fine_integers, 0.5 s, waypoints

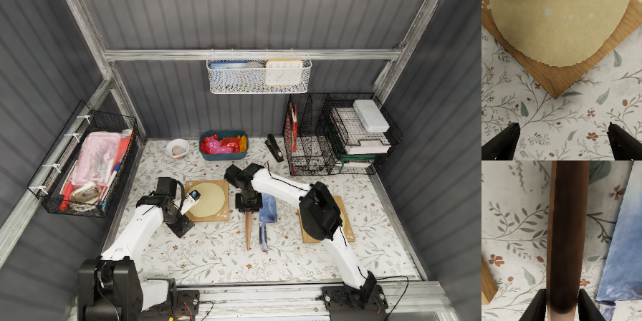R 308 30 37, -2 0 -100, -1 -100 0, 28. L 258 294 82, 27 -1 -96, -69 -70 -19, 88. Camera -117 65 882, 63 -1 -77, -2 -100 -1
30844,3018,3661,-31399,126,239,2780,25755,29416,8207,-27835,11709,-3965,8780

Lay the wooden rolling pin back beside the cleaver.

30458,3575,2263,-31522,363,109,1724,25766,29402,8211,-27836,11709,-3966,8780
